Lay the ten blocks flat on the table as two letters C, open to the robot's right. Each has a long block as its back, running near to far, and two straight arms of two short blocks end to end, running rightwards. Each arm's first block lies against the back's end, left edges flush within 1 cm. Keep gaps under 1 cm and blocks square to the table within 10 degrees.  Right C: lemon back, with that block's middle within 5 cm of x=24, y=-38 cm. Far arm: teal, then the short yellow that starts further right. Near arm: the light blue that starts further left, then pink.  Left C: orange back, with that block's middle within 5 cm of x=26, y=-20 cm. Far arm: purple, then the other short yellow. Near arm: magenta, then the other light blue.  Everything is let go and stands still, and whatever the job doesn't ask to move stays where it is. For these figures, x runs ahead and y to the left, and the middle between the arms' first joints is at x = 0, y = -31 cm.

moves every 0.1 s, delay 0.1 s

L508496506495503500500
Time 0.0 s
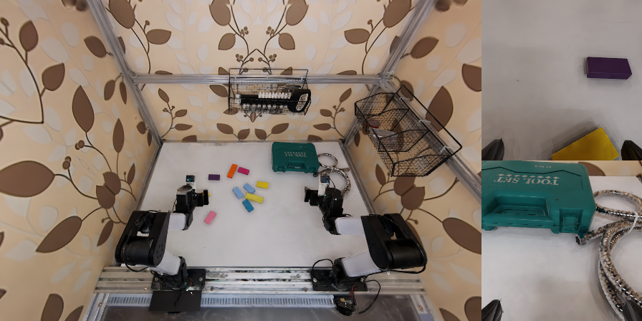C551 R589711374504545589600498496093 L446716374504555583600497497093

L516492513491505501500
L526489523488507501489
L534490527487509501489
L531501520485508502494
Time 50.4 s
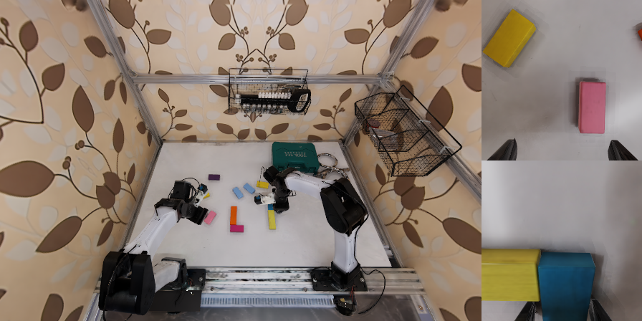C551 R544726355503600499502501600041 L453711344521591535587499451072

R499460503501502503500
R495470511500505504500
R490482520498507506500
R485495530497508507506
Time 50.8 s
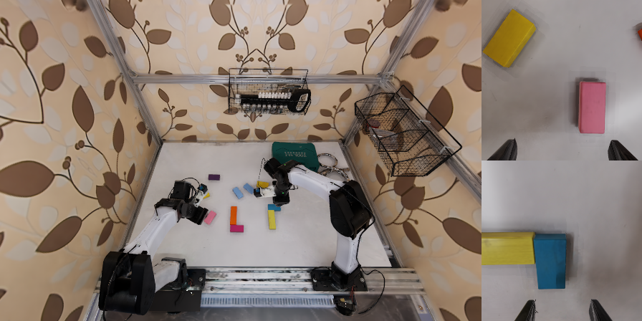C551 R541712359497600505504495600041 L453711344521591535587499451073

R483508535495508507506
R483518531494507506500
R482521530494506505500
R482520529495506506500
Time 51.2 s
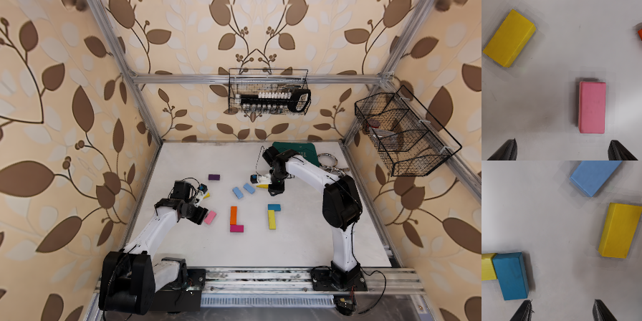C551 R535711372491599506511495599046 L453711344521591535587499451072

R483518529496505506500
R487519523495505505500
R490521517495504504505
R492522513495504503505
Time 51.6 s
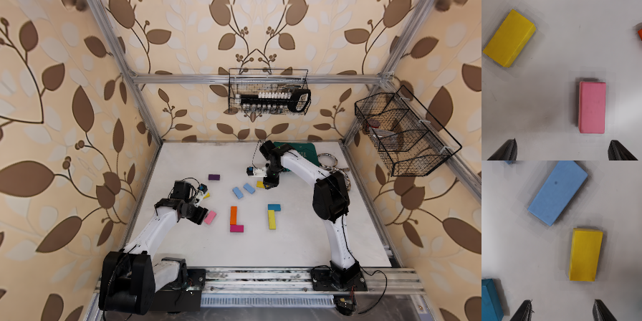C551 R531712380486599507515495599048 L453711344521591535587499451073

R493523510495504503500
R494522509496503503500
R495521508496503503500
R495520509497503503500
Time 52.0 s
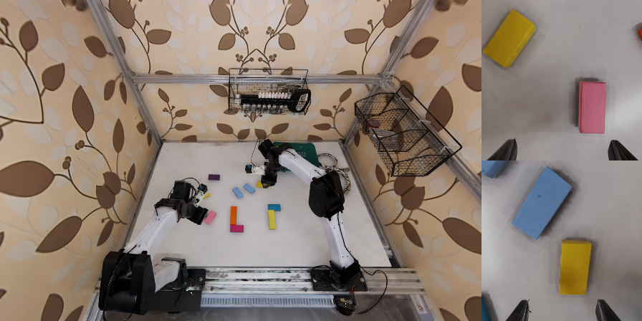C551 R529714383484599506517497598051 L453711344521591535587499451073

R494520511497503503500
R494521511497503503500
R495520509497502502500
R496519506497502502500
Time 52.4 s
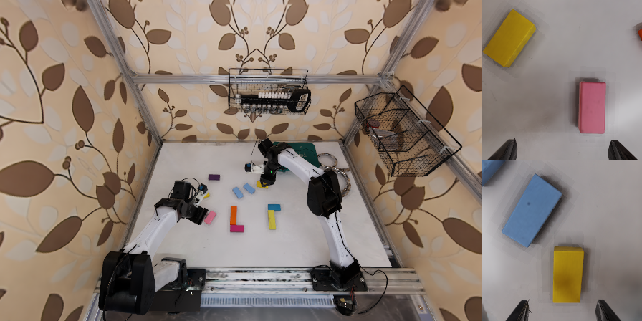C551 R528715386482598506519497598051 L453711344521591535587499451073

R497517504497502501500
R498517503497501501500
R498517503497501501500
R498518502497501501500
